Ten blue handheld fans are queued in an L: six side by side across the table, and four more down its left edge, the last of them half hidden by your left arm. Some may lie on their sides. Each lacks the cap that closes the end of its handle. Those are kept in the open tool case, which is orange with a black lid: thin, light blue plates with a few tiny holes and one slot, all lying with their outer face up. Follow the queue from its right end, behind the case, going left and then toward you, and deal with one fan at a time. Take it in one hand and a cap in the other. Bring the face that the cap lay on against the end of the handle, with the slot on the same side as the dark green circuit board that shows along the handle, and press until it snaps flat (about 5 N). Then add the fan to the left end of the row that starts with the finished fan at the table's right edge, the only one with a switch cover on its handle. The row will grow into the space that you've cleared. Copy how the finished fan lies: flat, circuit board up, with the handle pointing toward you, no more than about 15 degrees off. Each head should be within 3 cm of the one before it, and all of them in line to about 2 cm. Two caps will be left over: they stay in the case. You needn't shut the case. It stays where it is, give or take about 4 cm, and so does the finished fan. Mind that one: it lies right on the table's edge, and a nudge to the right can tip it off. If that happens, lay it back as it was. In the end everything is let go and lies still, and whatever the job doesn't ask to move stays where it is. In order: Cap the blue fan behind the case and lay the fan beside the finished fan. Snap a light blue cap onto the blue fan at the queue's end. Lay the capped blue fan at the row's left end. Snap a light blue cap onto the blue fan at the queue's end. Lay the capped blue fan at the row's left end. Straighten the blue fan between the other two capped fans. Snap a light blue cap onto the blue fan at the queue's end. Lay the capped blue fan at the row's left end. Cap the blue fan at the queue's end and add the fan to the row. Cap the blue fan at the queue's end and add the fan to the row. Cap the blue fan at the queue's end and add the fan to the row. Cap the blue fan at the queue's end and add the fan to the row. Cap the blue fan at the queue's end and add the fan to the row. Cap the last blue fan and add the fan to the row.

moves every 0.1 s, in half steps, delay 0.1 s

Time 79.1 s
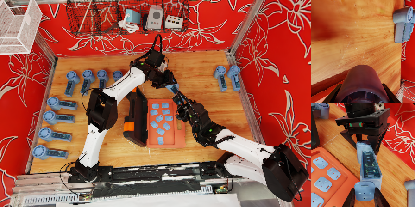C562 R528687357469539586574453548027 L518695384562576516578438491058

R498492502 L496508502
R498492502 L496508502
R498492502 L496508502
R498492502 L496508502
R498492502 L496508502
R498492502 L496508502
R498492502 L496510502
R498494502 L496510500
R498494502 L496510500
R498494500 L496510500
R498494500 L496510500
R498496500 L496510500
R498496502 L496510500
R498496500 L496510500
L496512500
L496512500
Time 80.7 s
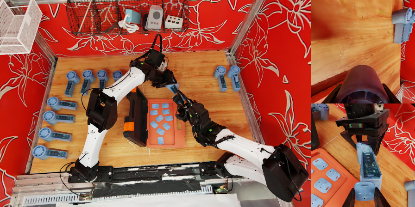C562 R528687357468539587574453548027 L518695384563576517578438490058

L496512500
R503494490 L496512500
R508490479 L496512500
R512492473 L496514500
R516500471496504498500 L492522501500500506490
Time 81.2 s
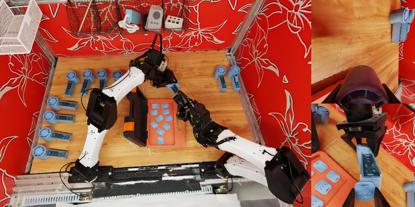C562 R528684356467536587575453547027 L519693383565574516576436489058

R516512473492504495500 L488532505501496510490
R516522479490504493500 L483540511501494514490
R514524479490504493500 L483542513501494514490
R512522477492502493500 L481540517503494514490
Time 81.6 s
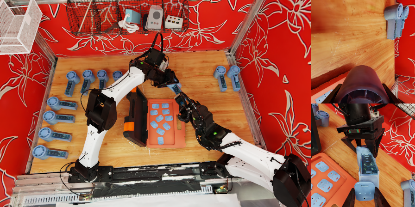C562 R529681354468535588576454546027 L520691382567573513574434488058

R514518475492502493500 L480538519503494514490
R516516475494502494500 L480536521503494512490
R516518481494502494500 L480532523503494510490
R513518487496504494500 L478530526505492510490
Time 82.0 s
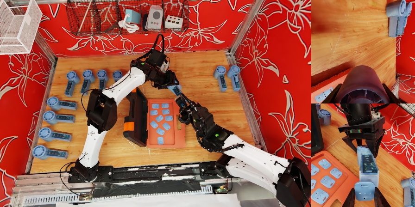C562 R529681351467537587575454547027 L521692380566574511575435489058

R513518491496504494500 L477530532505492510490
R513518491496504494500 L475532532505490510490
R513518493496504494500 L475530532507490511490
R513518493496504496500 L475530534507490511490
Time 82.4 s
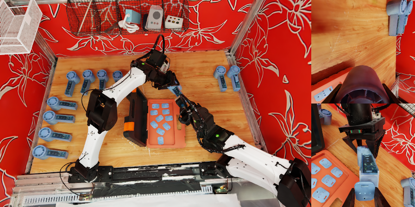C562 R529681351467537587575454547027 L521692379566574511575435489058

R513516493496504496500 L475530534507490511490
R512514495 L475526536507490509490
R510514497498504496500 L475526536507490509490
R508514501 L475526536507490509490
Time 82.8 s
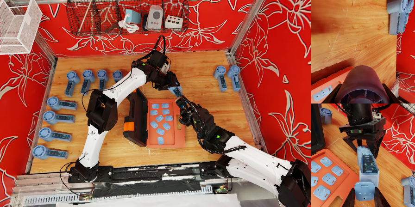C562 R529681350468537587575454548027 L522693378566575510575435488058

R506512500 L475524538507490509490
R506510500 L475522540509490509490
R504510500 L475522538507490509490
R500508500 L480516530506492506490
